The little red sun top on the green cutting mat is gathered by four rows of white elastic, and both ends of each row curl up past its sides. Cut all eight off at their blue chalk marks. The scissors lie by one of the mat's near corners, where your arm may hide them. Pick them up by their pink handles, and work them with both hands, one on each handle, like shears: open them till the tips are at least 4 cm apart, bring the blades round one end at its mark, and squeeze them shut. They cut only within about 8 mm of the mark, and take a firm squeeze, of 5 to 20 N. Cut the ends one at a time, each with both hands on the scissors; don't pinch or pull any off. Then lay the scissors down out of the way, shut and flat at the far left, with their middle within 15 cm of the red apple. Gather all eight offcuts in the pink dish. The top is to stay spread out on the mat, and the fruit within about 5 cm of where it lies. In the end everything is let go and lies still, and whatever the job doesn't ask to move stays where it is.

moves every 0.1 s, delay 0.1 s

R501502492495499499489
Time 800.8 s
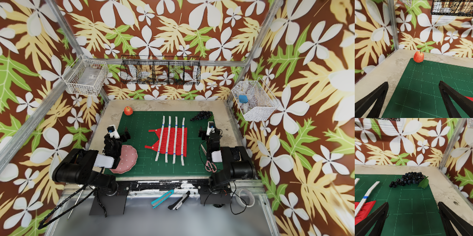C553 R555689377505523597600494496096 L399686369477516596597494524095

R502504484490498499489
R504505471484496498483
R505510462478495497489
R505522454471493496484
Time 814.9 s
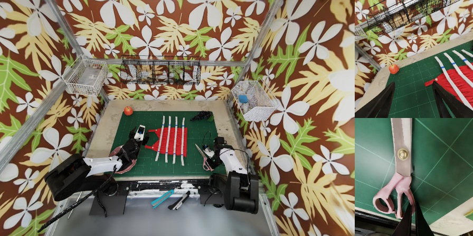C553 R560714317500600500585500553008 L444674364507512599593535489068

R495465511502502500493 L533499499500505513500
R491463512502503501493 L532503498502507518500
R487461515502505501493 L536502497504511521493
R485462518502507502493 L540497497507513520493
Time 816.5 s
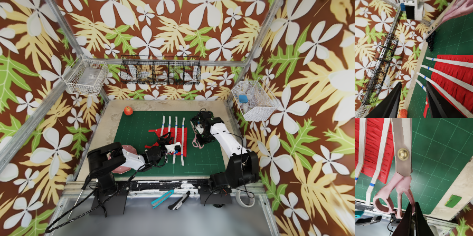C553 R539686347497600507595500533008 L494679354549505587527594479043

R485479521504507502493 L549497492519515515500
R492485512503505501493 L549497493520515514500
R496490504502503501493 L548499494520515514500
R496490504 L545500495519514513500
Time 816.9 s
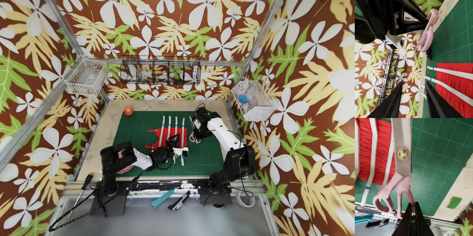C553 R537684351497600508596501527008 L507680352560501580509599493042

R496490504 L536498496515512509500
R496490505 L531498498511510506500
R497492505 L527498500508507503500
R498494503 L526499502506506501500
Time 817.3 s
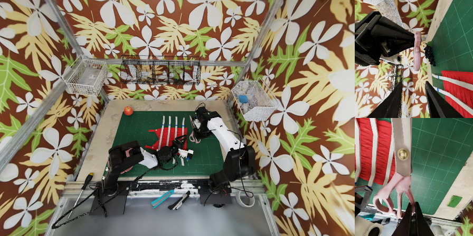C553 R536682351496599509596501527008 L515680352566497575499600505042

R499497501 L522502502504505501500
L519505501503505501500
L517505501502504501500
L517506502502504502500
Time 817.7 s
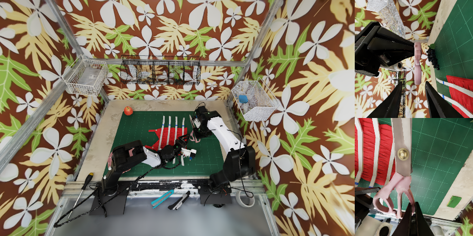C553 R536682351496599510596501527008 L520679353567495574499600508042

L517506502501504502500
L517507501501504502500
L514509501501504502500
L511511500500504502500
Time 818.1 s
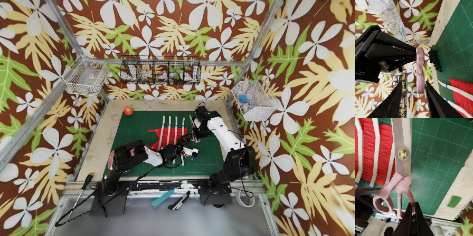C553 R536682351496599510596501527008 L522678354568494573498599510042

L509511499500503502500
L508509499499503501500
L508508500
L508508500
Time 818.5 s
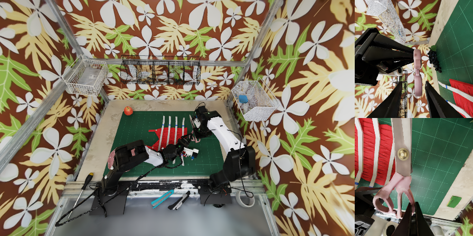C553 R536682351496599510596501527008 L523679354568494573497599511042

L506507500
L504505499
L502501500
hold
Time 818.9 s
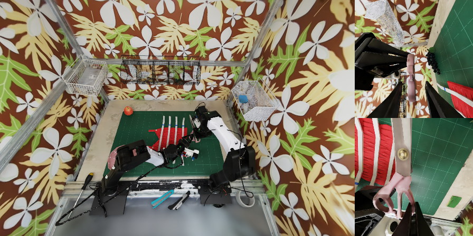C553 R536682351496599510596501527008 L525681354570495571496599510042

hold
hold
hold
hold
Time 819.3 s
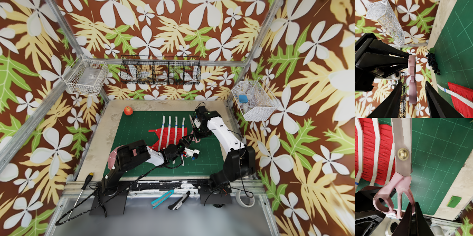C553 R536682351496599510596501527008 L525681354570495571497599510042

L499500499500502499493
L500500498500505499493
L500500498500504499462
L499499498500503499466
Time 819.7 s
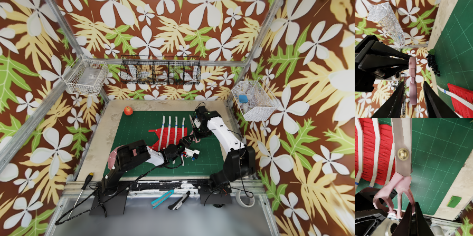C553 R536682351496599510596501527008 L526681353572495569498600510024

L497500500500501500488
L497500499501501500492
L497499499501500500492
L497500499501500500492
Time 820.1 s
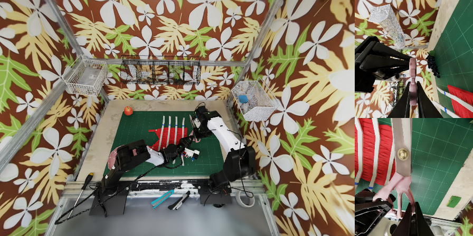C553 R536681352497599510596501527008 L526681353573495568498600509009

L497500499
L497500499
L498500499
hold
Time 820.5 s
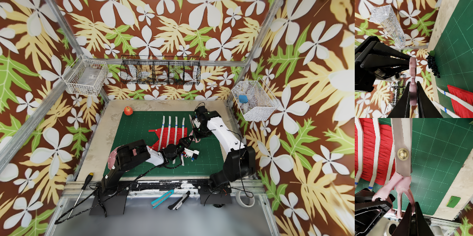C553 R535681351497599510596500528008 L525681353573494568499600509009

hold
hold
R500500500499501500514
R500500500499501500512
R500500500499501500509
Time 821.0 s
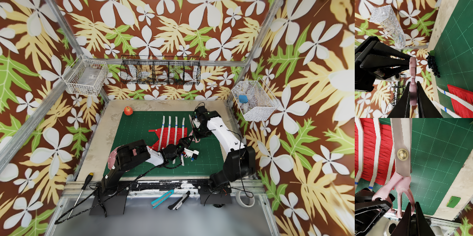C553 R535681352496599511596500527020 L525682352574496568497600509009

R501503498 L501495502
R501504497 L501493502
R501504497 L502493502
R501499497 L502493501
R501495496 L502493501
R501488496499499499500 L502493501
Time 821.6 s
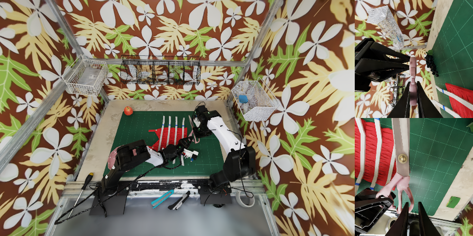C553 R535680352496599511596500527020 L525683352574496568496599509009

R501484496 L502494501
R503481493503500500500 L502489500496503497492
R504480488506501500500 L501485499493505497492
R506471482511502500500 L500474498486509497492
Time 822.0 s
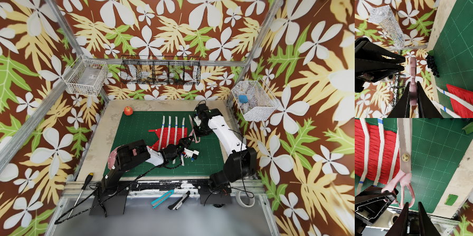C553 R535675352496599513596501527020 L525682352574497567497600508009

R507465477515504500500 L499460498482511496492
R507464476516505499500 L497452496478513495492
R505466476516505498500 L497456494475513496492
R502469481515505497500 L498469492473514499492
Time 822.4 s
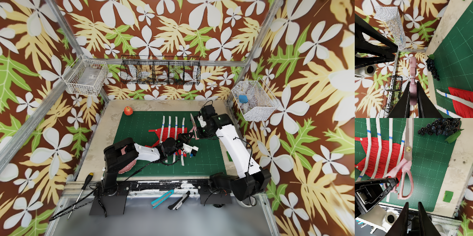C553 R537662345493595531597499523020 L525670353579502561503600493009

R500470484516506497500 L497479490471514501492
R498469489517507498500 L494486489470513502492
R497466492518509499500 L492486488469512502492
R496466496519510499500 L489484487469511502492
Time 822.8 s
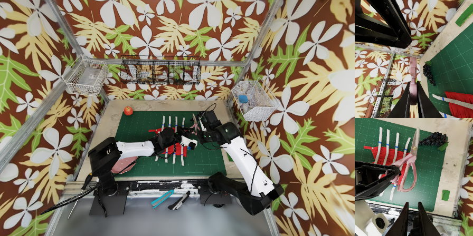C553 R535652338493589546598496522020 L524660353585514551503595468009

R496468498519510499500 L488482486469510501492
R495472500519511499500 L485483485469509500492
R494473502519512499500 L484486483469508500492
R493476504520512500500 L482490483469508501492
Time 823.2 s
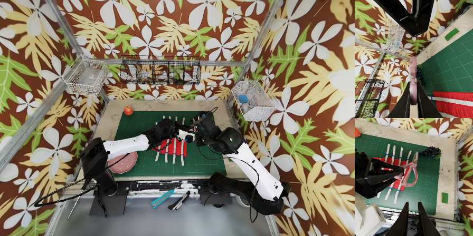C553 R529643334494579561598493518020 L520654352589527538501580440009

R493478506520512500500 L482491482469507500492
R491483508520512500500 L481491482469507500492
R490486509520512500500 L480491481469506499492
R488491510520511500500 L480492481469506499492
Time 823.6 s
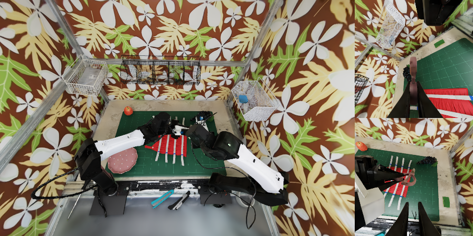C553 R525638333496569572599493513020 L516653350589536527498563422009

R487495511519511500500 L480493480470505499492
R485500512519510501500 L480494480470505499492
R482501512519509501500 L480495479470505499492
R481505511518508502500 L480495480470505498492
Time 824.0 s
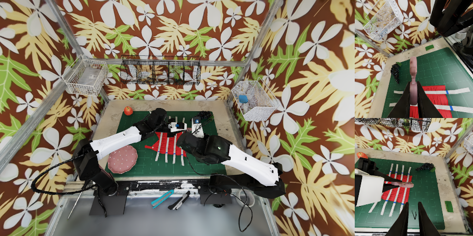C553 R520639334500559581599491506020 L510653349590542515498538408009

R480507511518508502500 L480495480470504498492
R481509511517507502500 L482495479471504498492
R483509509515506502500 L484494479474504498492
R485506508513505502500 L486493480478504498492
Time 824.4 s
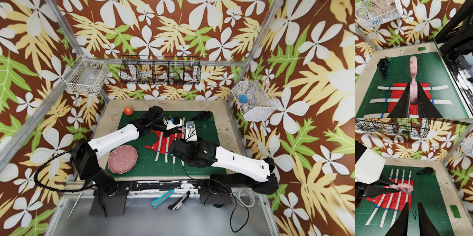C553 R515644336504549587600491501020 L505655347590544504499512401009

R490501506511504502500 L489492482484504498492
R492502505509503501500 L490492483487504498492
R493503504508502501500 L491492484488504498492
R493505503507502500500 L491492485489504498492
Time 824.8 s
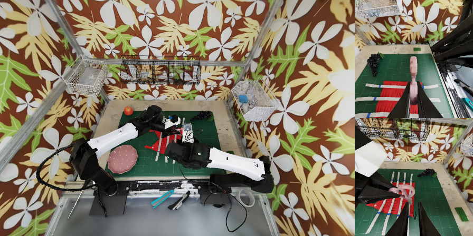C553 R512646337505544590600493498020 L503655345590543497499496400009

R492505503507502499500 L490493486489504499492
R492505503507502499500 L491493486489503499492
R493506503507502498500 L491493486489503499492
R495505502506502498500 L492493487490503498492
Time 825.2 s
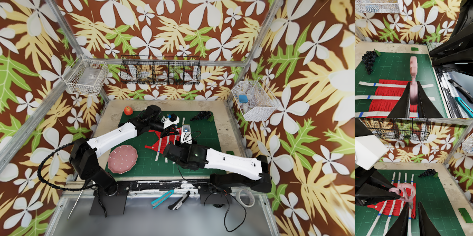C553 R510648337505542591600494497020 L502656345590543494499489401009

R496502502506502499500 L493492487493504498492
R498500502506502499500 L494493488495504498492
R499500502505502498500 L495494487496504499492
R499500501505501498500 L495494488496504499492
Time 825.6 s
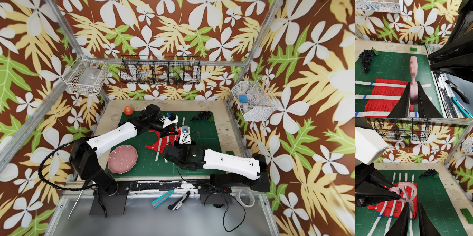C553 R509649337505541591600495497020 L501655345590542492499484401009

R499500501505501498500 L495494488497504499492
R500500501504501498500 L495494490497503499492
R500499501503501498500 L496495493
L498498496
